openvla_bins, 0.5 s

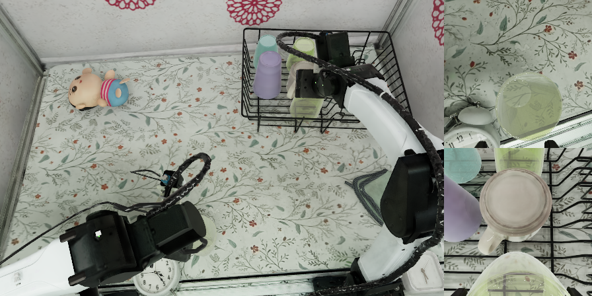R 237 -163 838, 2 -18 98, 100 2 -2, 68. L -83 161 644, 23 7 97, 97 11 -23, 39. Camera 835, -2 -47 -88

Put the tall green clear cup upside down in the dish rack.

128 132 135 128 128 127 127 128 131 127 130 123 133 111
